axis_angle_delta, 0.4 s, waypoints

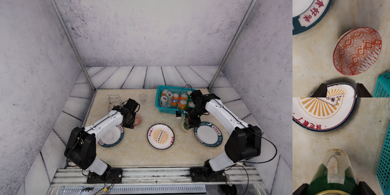R 276 -219 160, 4 20 -98, 100 -9 2, 66. L 303 157 120, 32 -9 -94, 92 -22 34, 39. Camera -139 55 875, 67 0 -75, -1 -100 -1

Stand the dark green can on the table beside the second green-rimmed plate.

right position: -2.7 -0.6 -4.9; rotation: -0.35 0.28 0.89 7.5; gripper: 5.3
left position: -0.5 0.7 -0.6; rotation: 0.37 0.71 0.60 2.9; gripper: 4.0
